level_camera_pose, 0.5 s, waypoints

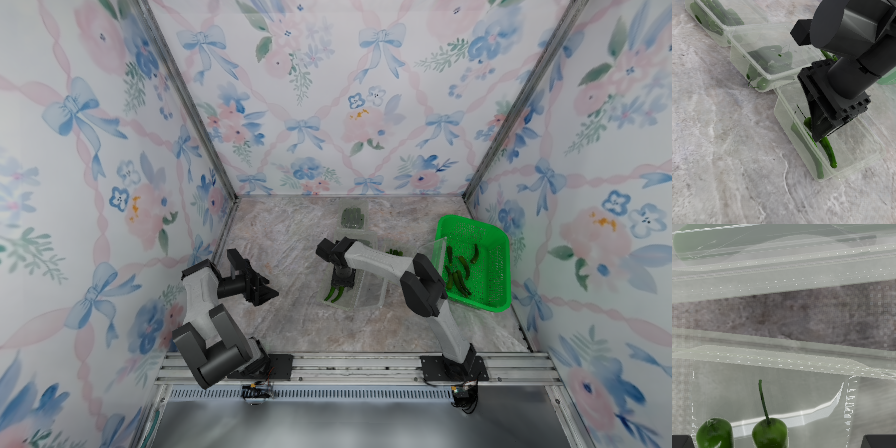R 21 871 376, 6 99 16, 98 -3 -19, 29. L -219 758 331, 80 41 44, 59 -39 -71, 74. Camera 886, 0 78 62, 100 1 0
R505718344506599516598497481029 L445690333580541544559461429074

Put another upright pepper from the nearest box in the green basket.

R504717345504599516598499481018
